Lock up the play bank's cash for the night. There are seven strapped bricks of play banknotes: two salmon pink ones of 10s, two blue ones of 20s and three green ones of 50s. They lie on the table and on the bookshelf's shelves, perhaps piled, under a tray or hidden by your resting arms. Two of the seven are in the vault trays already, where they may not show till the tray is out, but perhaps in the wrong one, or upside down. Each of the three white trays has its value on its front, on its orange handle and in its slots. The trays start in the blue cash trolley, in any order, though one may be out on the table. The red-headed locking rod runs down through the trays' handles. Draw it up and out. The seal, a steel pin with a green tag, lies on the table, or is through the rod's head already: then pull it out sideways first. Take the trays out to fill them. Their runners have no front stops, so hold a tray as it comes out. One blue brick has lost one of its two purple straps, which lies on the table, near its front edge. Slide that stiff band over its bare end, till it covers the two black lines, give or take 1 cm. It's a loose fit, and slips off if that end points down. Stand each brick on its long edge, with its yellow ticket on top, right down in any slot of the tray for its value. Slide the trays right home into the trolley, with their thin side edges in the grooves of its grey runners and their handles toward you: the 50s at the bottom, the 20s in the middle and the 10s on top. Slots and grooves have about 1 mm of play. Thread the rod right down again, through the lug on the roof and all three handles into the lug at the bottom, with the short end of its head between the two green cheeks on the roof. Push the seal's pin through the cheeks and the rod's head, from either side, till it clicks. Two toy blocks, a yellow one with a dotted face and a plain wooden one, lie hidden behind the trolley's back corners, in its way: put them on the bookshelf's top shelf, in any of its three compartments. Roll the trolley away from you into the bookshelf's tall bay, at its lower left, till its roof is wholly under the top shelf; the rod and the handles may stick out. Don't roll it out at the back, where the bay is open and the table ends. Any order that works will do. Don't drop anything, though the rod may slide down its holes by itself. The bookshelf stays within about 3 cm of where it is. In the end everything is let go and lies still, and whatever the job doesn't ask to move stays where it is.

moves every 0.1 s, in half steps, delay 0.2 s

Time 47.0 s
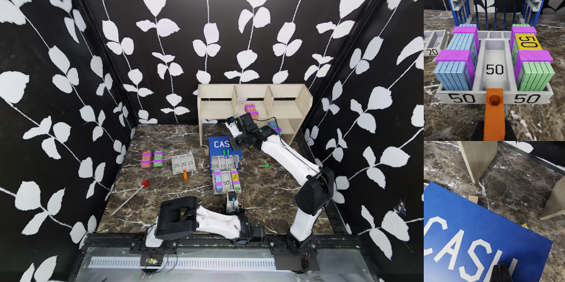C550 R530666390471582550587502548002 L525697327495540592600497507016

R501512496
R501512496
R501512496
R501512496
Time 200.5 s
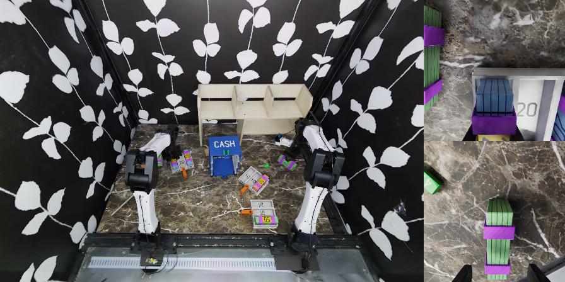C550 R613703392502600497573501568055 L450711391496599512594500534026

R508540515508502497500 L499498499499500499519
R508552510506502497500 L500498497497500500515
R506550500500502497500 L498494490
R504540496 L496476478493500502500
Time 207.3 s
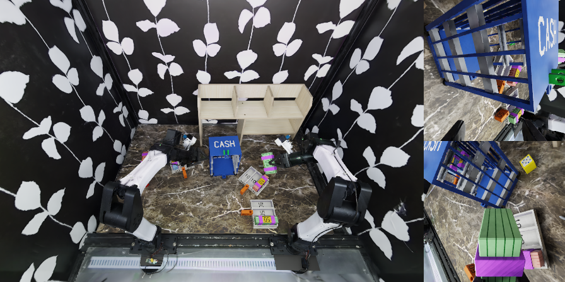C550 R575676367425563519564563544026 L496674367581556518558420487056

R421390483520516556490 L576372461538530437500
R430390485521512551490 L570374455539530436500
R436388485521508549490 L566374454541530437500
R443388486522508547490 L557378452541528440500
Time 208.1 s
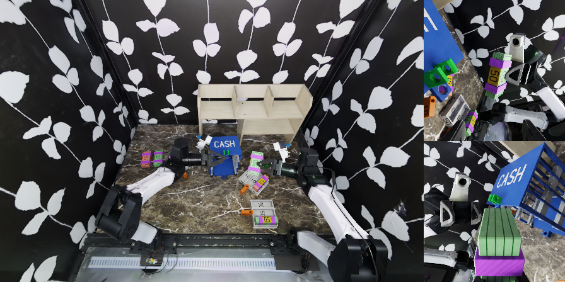C550 R557662356410524536538584538026 L516657356599510506511407464056

R467412489524514530490 L522440463523516469500
R477428493521510522490 L513450471520512478500
R481440494519508517490 L509462475518508484500
R484444491520506513490 L509474481514508488500
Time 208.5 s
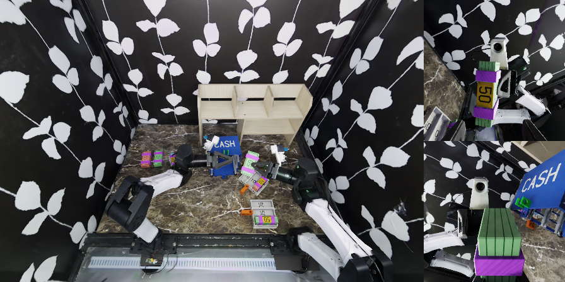C550 R548655350409508540525589539026 L523651351599490496489410457056

R485446489520504510490 L506480484511506491500
R487448491520504510490 L506482487511506491500
R487448491520504510490 L506480484511506491500
R488452489520504510490 L508480485511506491500
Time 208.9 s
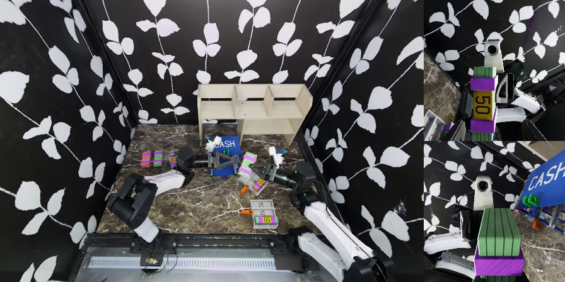C550 R546655348409504540521590539026 L525650350599487493485411457056

R490450491520504510490 L505478486511504491500
R494448495522504509490 L502478489512504492500
R499448499520504507490 L498476490512502492500
R500448500520504507490 L498476493511502494500
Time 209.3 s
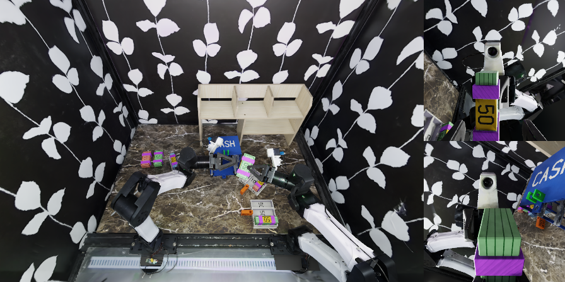C550 R544655347408503540519590539026 L527651349599486491483411458056

R500448500520504507490 L497476492511502494500
R500448500520504507490 L498476493511502494500
R499454499519504506490 L498478493511502494500
R499462499514502505490 L498482493510502495500
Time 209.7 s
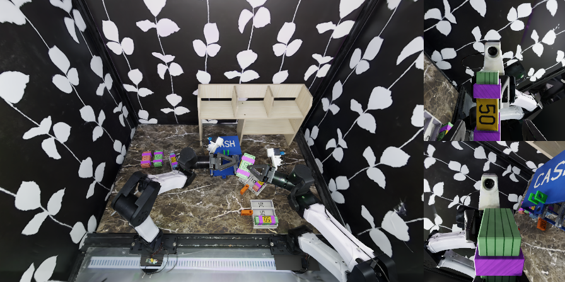C550 R544654347408501540519590540026 L527651349598485491483411457056

R499472501509502502490 L500484494508502497500
R500480503 L500488497
R500486503 L500490497
L499494499
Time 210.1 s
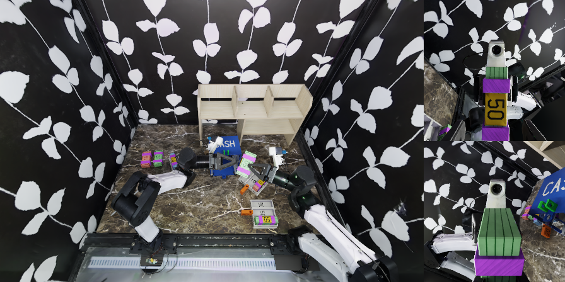C550 R544650346409497541518587545026 L526649348598484490481413455056

hold
R500506500
R500504500
R500506500
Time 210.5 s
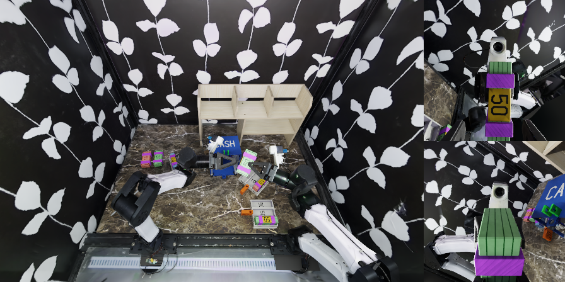C550 R544648347409496542517587547026 L527649348598484489480413454056

R500504500
R500504500
hold
hold
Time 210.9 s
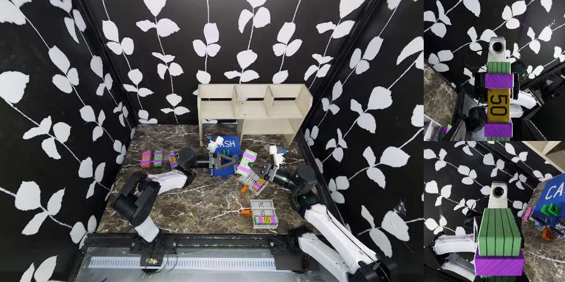C550 R544648347409496542517587546026 L527649348598484489480414454056

hold
hold
hold
hold
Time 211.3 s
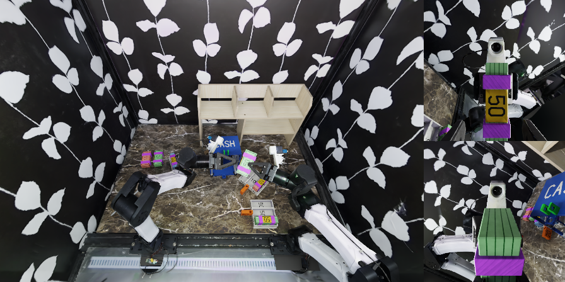C550 R544649347409497542518587546026 L526649348598484489480414453056

hold
L517498505497498500500
L529498507497496500500
L537498512496494502500
L529508516493492502500
L525516517492492503500
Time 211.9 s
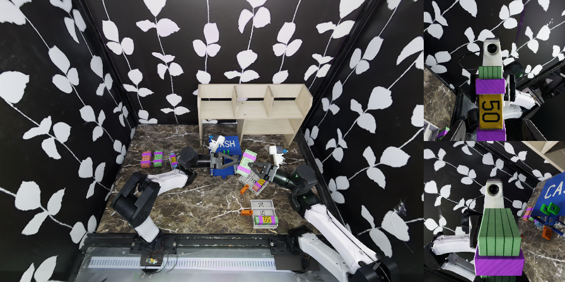C550 R544649347409497542518587546026 L529646347598483488479415452056

L523520516490494505500
L526520513493496505500
L525520514493496505500
L523524513493498505500
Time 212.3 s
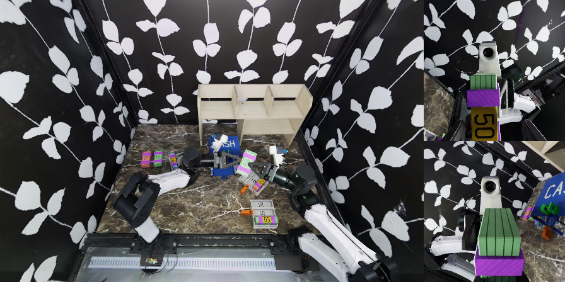C550 R544649347409497542518587546026 L532644347598482489479415451056

L525526511490498505500
L525524511490498505500
L519524512490498505500
L513524515493496505500
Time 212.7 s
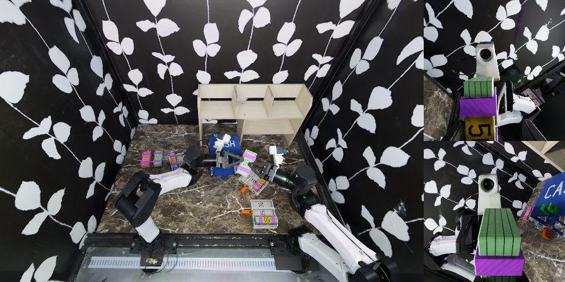C550 R544649347409497542518587546026 L534643346598482488478416451056

L511526515493496505500
L511528515493496505500
L511526515490496505500
L511526515490496505500
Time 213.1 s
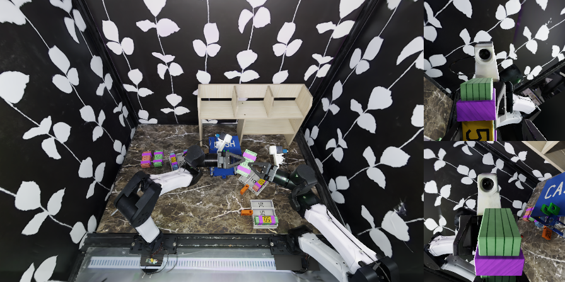C550 R544649347409497542518587546026 L535643346597481488478416451056

L509524514493498505500
L506514508
L502506504
hold
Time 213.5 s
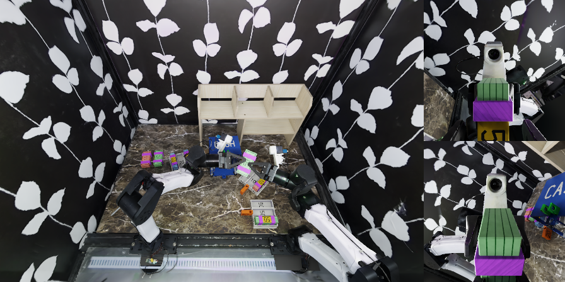C550 R544649347409497542518587546026 L536646347598483489480414453056

hold
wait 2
L499498499500500500460
L499498499500500500460
L499498499500500500473
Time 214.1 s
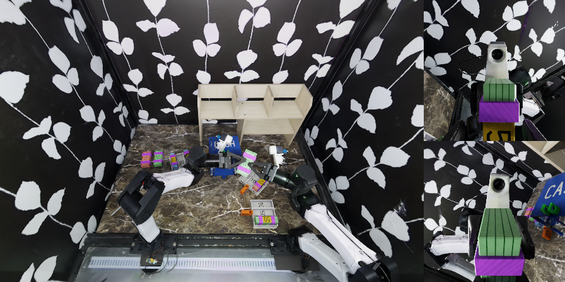C550 R544649347409497542518587546026 L536647348598483490480414454046

L500500500500500500485
L500500500500500500485
L499500499500500500485
hold
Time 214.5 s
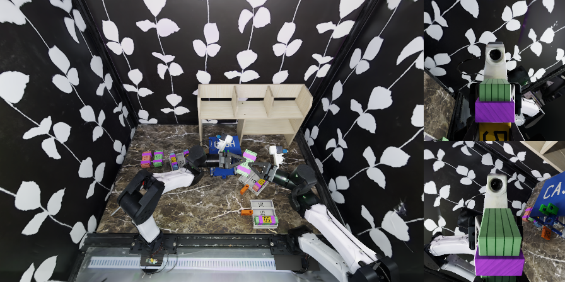C550 R544649347409497542518587545026 L536646348598483489480414453026

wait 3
R499498499501500501524
R499498499501500501524
R500500500500500500518
R500508500
R500510500
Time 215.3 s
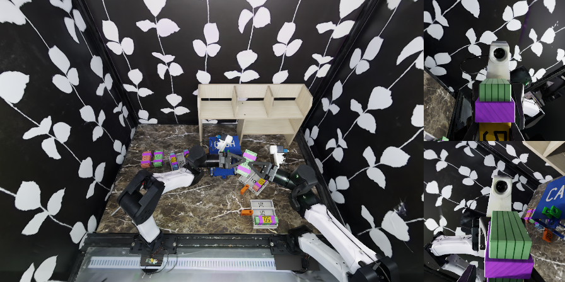C550 R544648347409495542517586548048 L536647348598484490481413454026

R500510500
R500510500
R500510500
R519514479493492499500
R539520457490486499500
